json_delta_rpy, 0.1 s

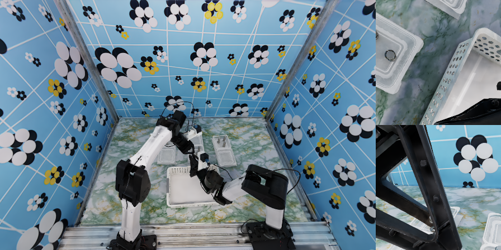R 335 14 159, 93 38 1, 37 -91 -19, 15. L 355 20 191, -3 -50 -86, -86 -42 28, 35. Camera -74 84 878, 66 -7 -75, -10 -99 1

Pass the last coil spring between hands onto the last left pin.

{"right": {"grip": 0.00}, "left": {"position": {"x": -0.2, "y": -0.1, "z": 1.1}, "grip": 0.00}}
